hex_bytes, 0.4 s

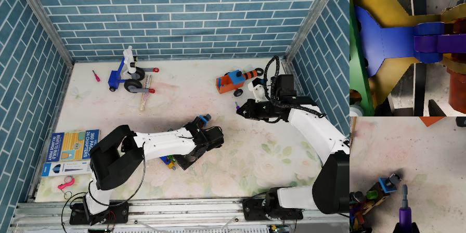R 242 696 435, -50 76 41, 86 50 13, 11. L 33 808 289, -10 98 16, 75 -3 66, 49. Camera 833, -1 86 51, 100 1 0

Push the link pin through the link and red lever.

800800800800800800FFF84B7F35CE82B80080B778
